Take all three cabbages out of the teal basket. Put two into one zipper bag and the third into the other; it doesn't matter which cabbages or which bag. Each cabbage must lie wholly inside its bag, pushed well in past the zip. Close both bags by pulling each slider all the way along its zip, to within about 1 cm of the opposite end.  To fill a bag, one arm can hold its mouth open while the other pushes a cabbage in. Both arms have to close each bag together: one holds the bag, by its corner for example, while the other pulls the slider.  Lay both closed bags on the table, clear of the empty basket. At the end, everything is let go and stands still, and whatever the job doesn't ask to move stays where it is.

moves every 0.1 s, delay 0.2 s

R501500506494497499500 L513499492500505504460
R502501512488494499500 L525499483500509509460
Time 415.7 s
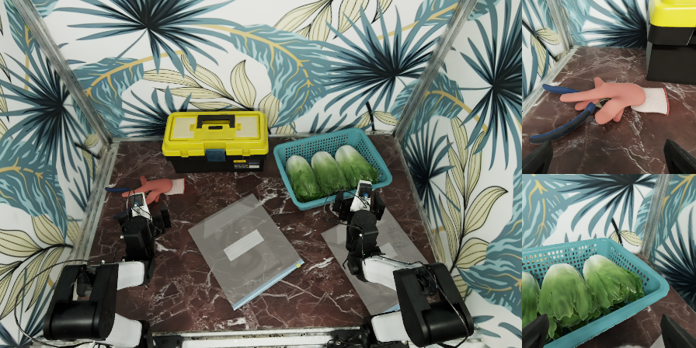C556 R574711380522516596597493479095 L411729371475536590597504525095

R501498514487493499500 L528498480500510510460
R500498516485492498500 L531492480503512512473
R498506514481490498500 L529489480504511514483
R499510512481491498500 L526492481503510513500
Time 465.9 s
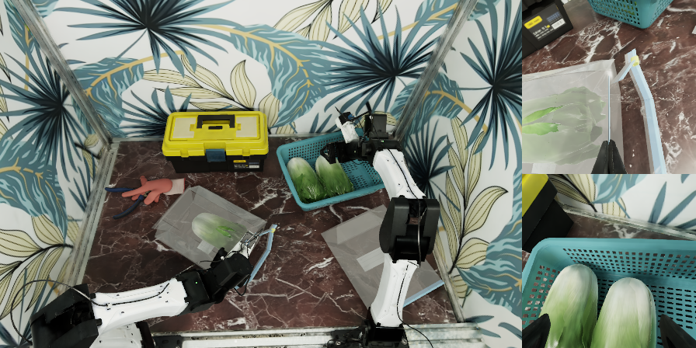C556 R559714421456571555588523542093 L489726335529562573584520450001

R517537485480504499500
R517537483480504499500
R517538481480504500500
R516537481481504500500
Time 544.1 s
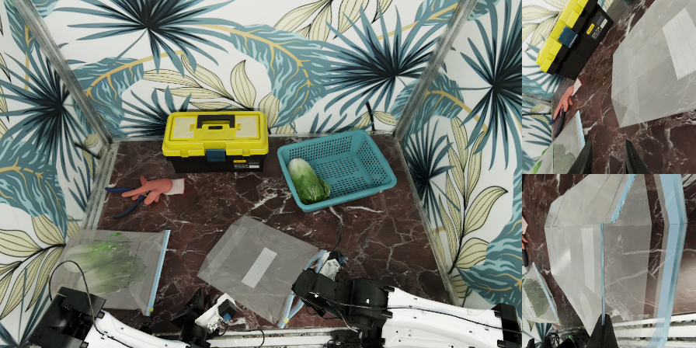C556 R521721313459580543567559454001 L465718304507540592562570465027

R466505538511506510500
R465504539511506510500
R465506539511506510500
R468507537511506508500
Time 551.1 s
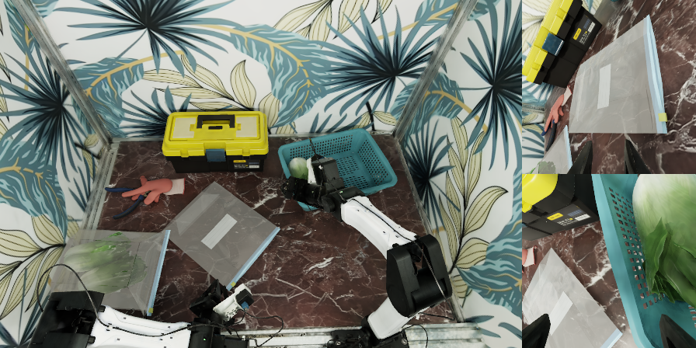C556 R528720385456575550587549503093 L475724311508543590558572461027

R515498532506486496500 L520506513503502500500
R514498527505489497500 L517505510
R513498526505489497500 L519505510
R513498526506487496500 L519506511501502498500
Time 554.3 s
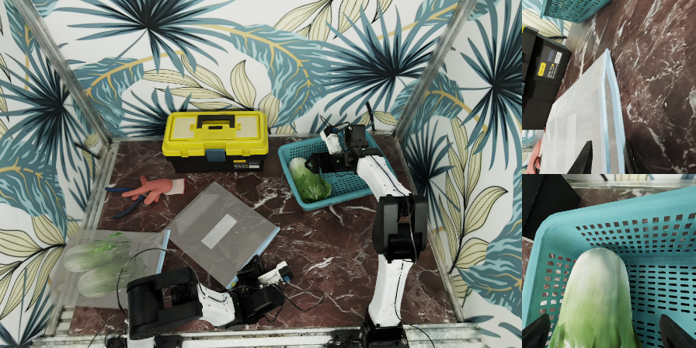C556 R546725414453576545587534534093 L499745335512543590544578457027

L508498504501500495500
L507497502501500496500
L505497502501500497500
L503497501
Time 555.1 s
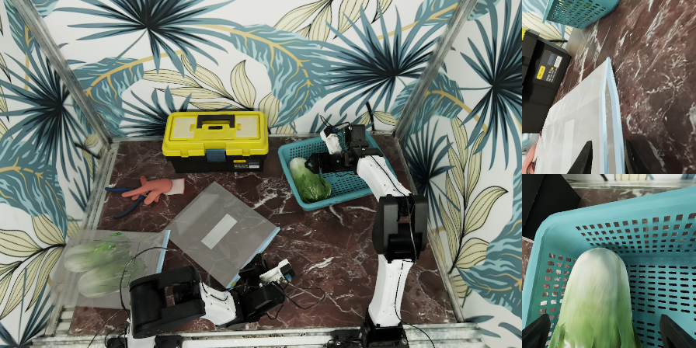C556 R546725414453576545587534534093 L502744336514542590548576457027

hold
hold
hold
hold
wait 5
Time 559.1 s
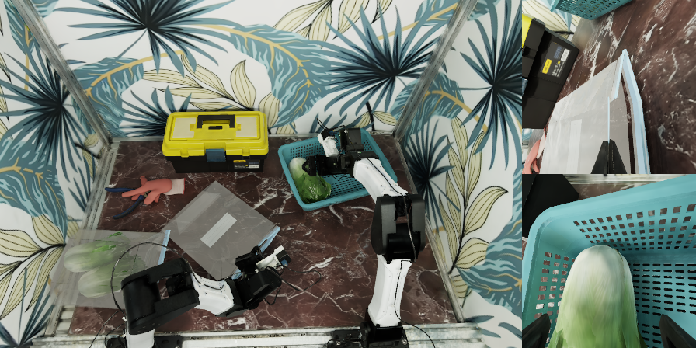C556 R543729413453576545588534533093 L498737344511542590553574459001

R492532502 L497458498497503502500
R492530501 L499456499497504501500
R493524502 L499466499498503500500
R495523499 L498470499498503500500
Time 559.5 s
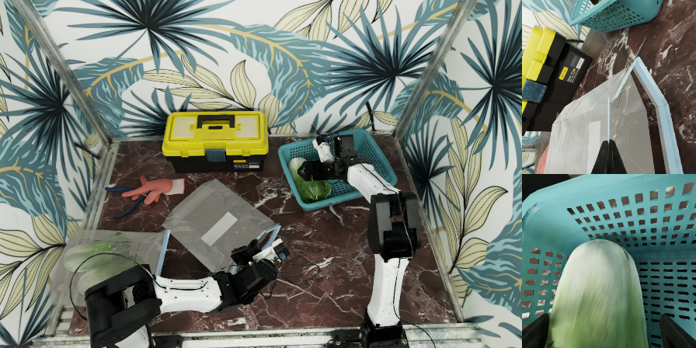C556 R541735413453576546588534533093 L497725343514544589552573456001

R497521497 L499474498497502501500
R498522495 L500472499498502500500
R499519495 L501472500
R500517493 L500479500496501494500
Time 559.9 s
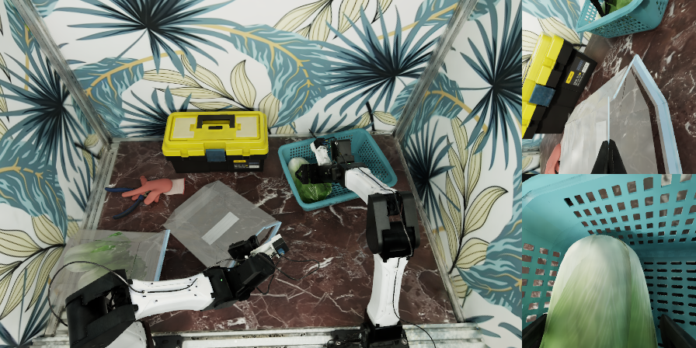C556 R539739412453575547588535533093 L496718343516546588551572453001

R501516491 L500485500493501492500
R502515489 L501486500491501490500
R503511491 L502485499492500490500
R502507494 L503485498489500486500
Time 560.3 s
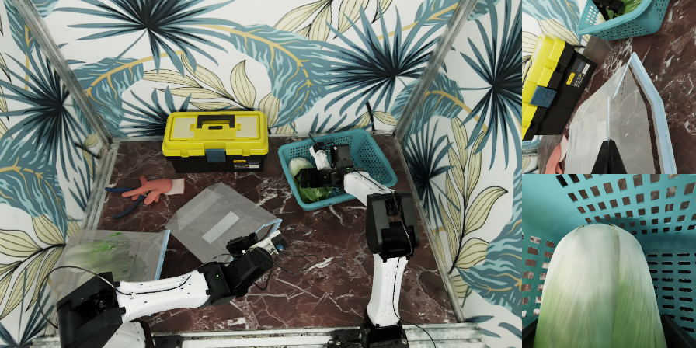C556 R539742410452575546588535533093 L495716343518550585553568449001

R502506496 L503485497487501483500
R502506496498501498495 L503484497484501480500
R502506496498501498495 L504483497483501479500
R502506496498501498490 L506483496482501478500
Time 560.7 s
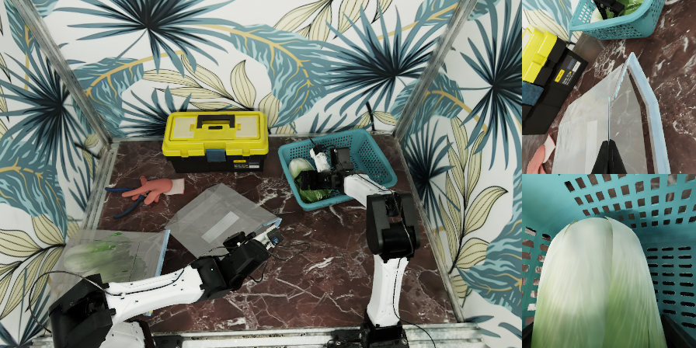C556 R539742410453575547588535533093 L495715343523556580559557443001

R502505496498501498490 L507484494481502478500
R501504496498501499490 L507485494486502483500
R502504497498501499490 L507486494492502488500
R502503498498501499490 L507486494496501493500
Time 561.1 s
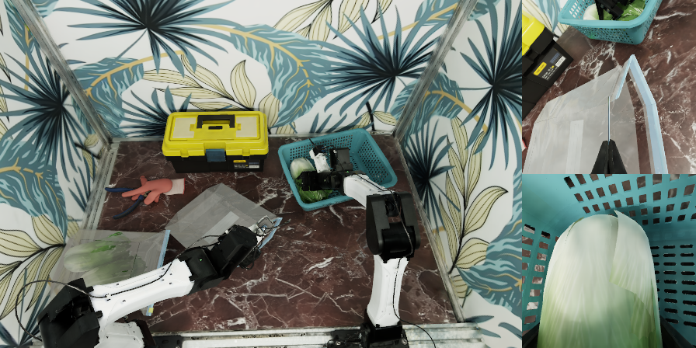C556 R539743409453575546588535533082 L494714343533563570568536436001

R502503498499501499490 L506486496498501495500
R501502498499500499490 L504485498500500495500
R501502499499500500490 L504484499501500495500
R501502499499500500490 L503485500501500496500
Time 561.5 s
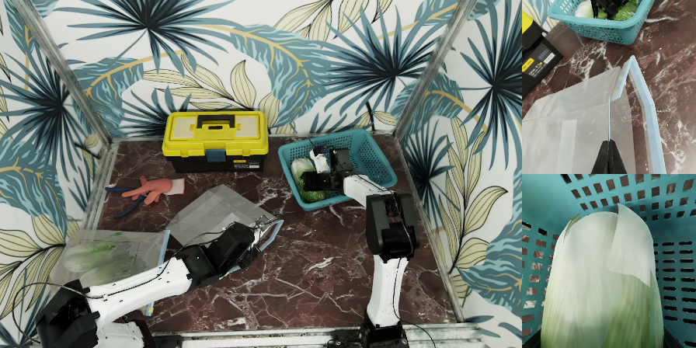C556 R540743409454576546588534532068 L495714342537565566568529433001

R501501500499500500490 L503489500501500497500
R500502499499500500490 L502495500
R500502499499500500490
R500502499499500500490 L499502500
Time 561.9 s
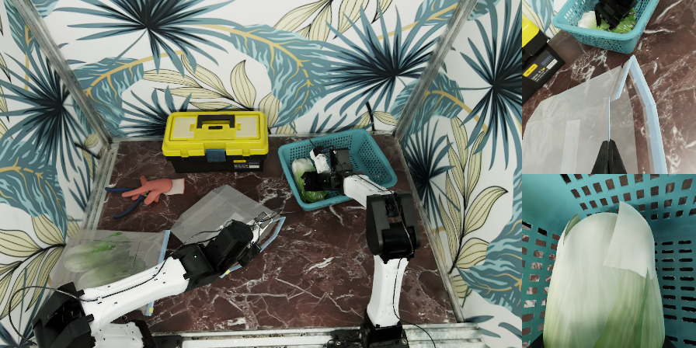C556 R540743409454576546588534532062 L496710342540563567570527434001

R500502499499500500490 L499502500
R500502499499500500495 L499502500
R500502499499500500495
R500502500500500500495
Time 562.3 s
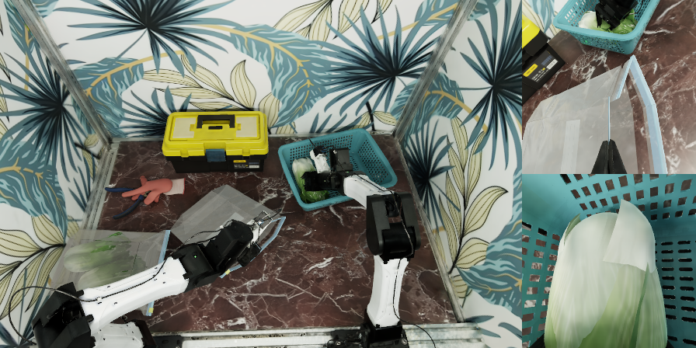C556 R540743409454576546588534532061 L496710342540563567570527434001

R500502500500500500505
hold
R500502499
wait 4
R495502501
R491502502
R489486504
R488470507
R489451508
R490433512503499502500
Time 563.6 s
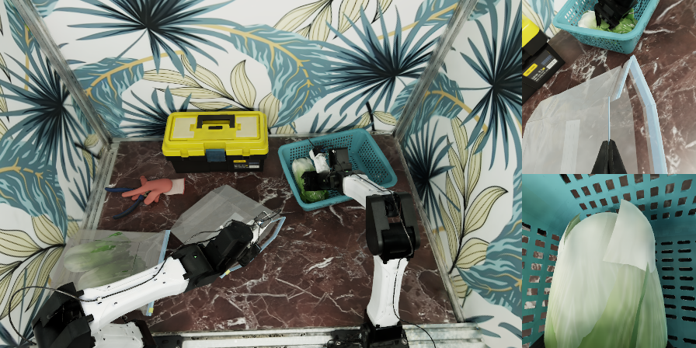C556 R539743408456578544589533530061 L496710342539563567570527433001

R491418514506499503500
R491429511508498503500
R491424508508498503500
R491422503508498503500
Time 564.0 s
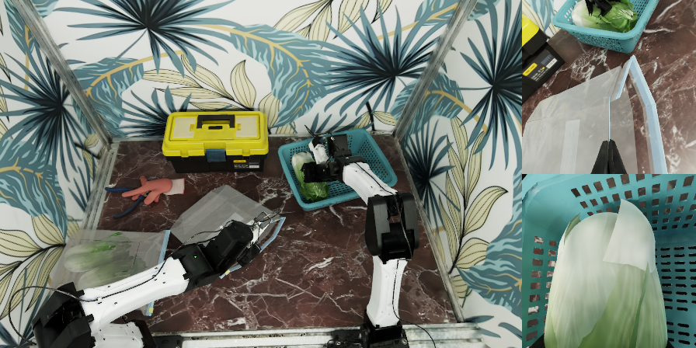C556 R539730410457580541590533528061 L496710342539563567570527433001

R490413503508498503500
R490426502509498504500
R490432486509498504500
R489439470508498503500
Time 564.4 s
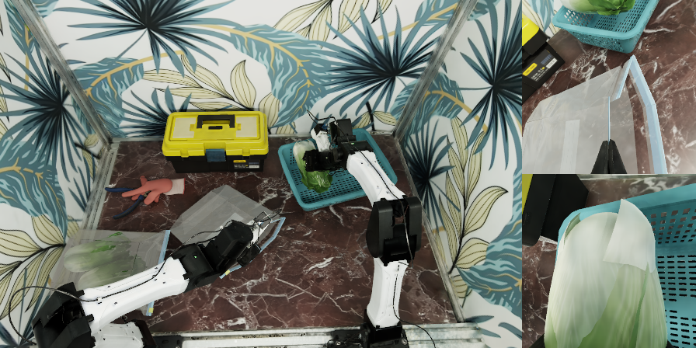C556 R538718410458581541590533528061 L496710342539563567570527433001

R488444461507497503500
R486447459508496504500
R487455465508496504500
R487467465505494504500
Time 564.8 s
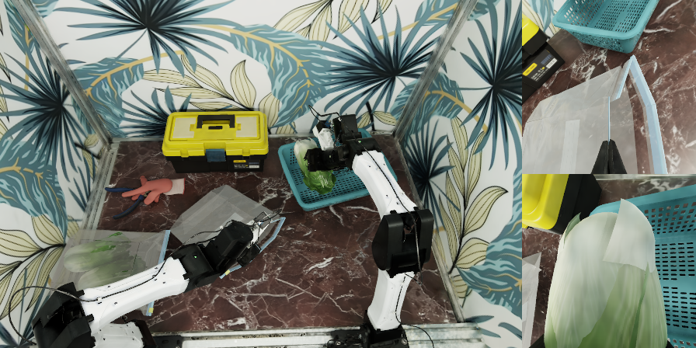C556 R537706398458582539590533529061 L496710342539563567570527433001

R486475465504491504500
R485479462503489504500
R483478459503488505500
R481476458503487506500
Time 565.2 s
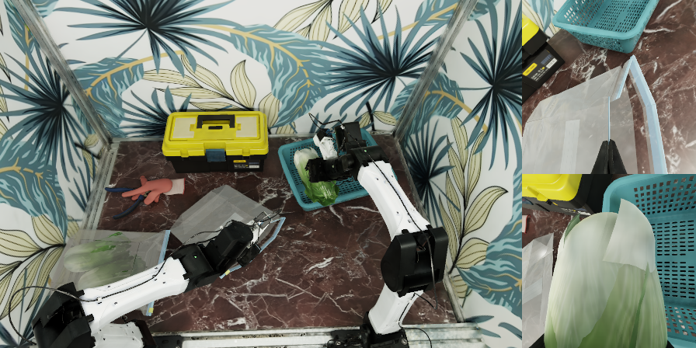C556 R537704385457584534589533530061 L496710342539563567570527433001

R480476457503486507500
R481477457503486507500
R481480456502486507500
R481481456501486507500
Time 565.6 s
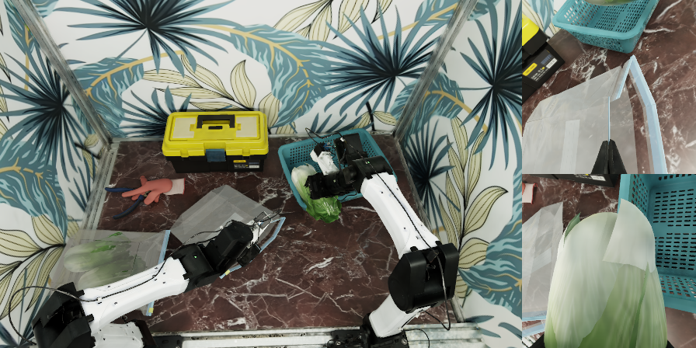C556 R535704372455586525587535535061 L496710342539563567570527433001

R481482456501486507500
R481483456501487507500
R482485457502488507500
R482485457502488508500
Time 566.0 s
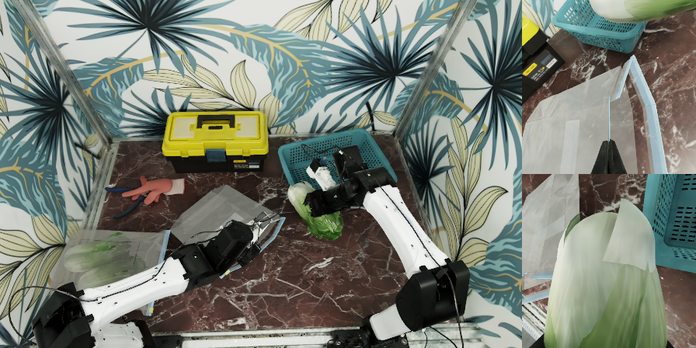C556 R533704357453587515583538542061 L496710342539563567570527433001

R483486458502489508500
R483486461502490508500
R483487460501490508500
R483488461501490508500
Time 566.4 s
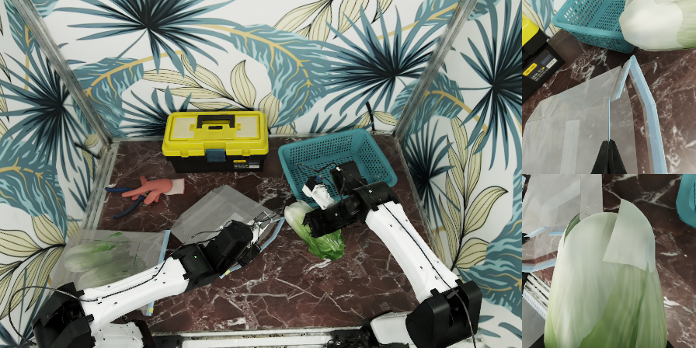C556 R531704341452588506578540548061 L496710342539563567570527433001

R483489463500491508500
R485488474501494508500
R486488479501495508500
R486488482502496509500
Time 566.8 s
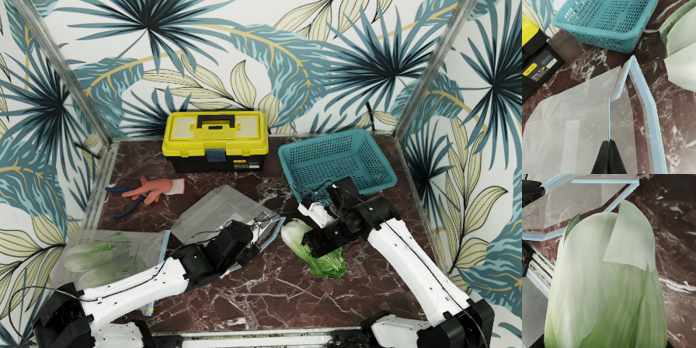C556 R530705330452588499575541552061 L496710342539563567570527433001

R486488482502496509500
R487487484502496509500
R487487488502497509500
R487488490502497508500
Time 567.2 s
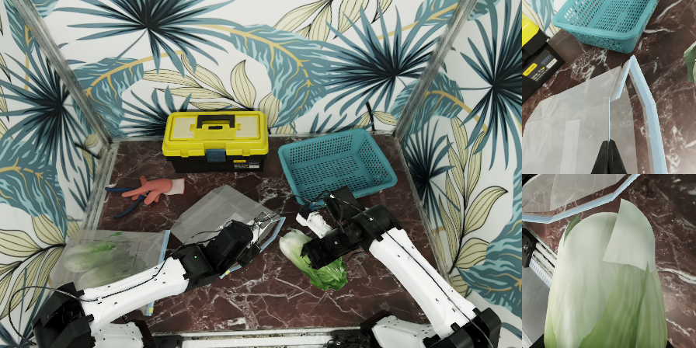C556 R529706323452588496573542554061 L496710342539563567570527433001

R487488490502497508500
R487487490502497508500
R488488491502497508500
R489488492502498508500
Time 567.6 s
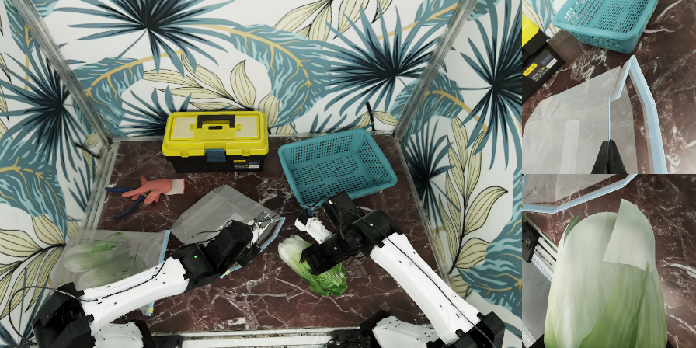C556 R528706320452588494572543554061 L496710342539563567570527433001

R490488495502498508500
R490487498503498509500
R489487499503498509500
R489487500504498509500
